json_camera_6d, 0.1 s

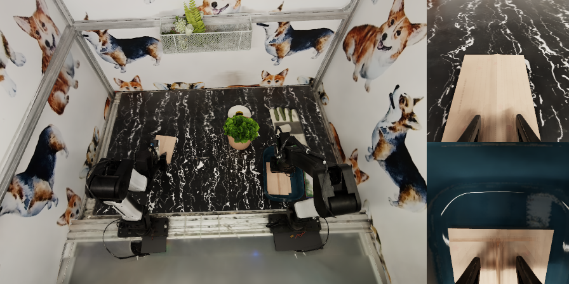R 295 123 1041, 4 34 94, 100 4 -6, 39. L -249 57 1088, 14 -46 88, 99 11 -10, 39. Camera 983, -3 -52 -86
{"right": {"position": [0.295, 0.123, 1.041], "rotation": [0.055, -0.939, 0.339, 0.998, 0.039, -0.055], "gripper": 0.039}, "left": {"position": [-0.249, 0.057, 1.088], "rotation": [0.049, -0.880, -0.472, 0.989, 0.108, -0.100], "gripper": 0.039}}

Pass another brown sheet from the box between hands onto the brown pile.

{"right": {"position": [0.297, 0.143, 1.042], "rotation": [0.046, -0.913, 0.404, 0.997, 0.020, -0.069], "gripper": 0.000}, "left": {"position": [-0.249, 0.061, 1.088], "rotation": [0.050, -0.892, -0.450, 0.989, 0.107, -0.102], "gripper": 0.040}}
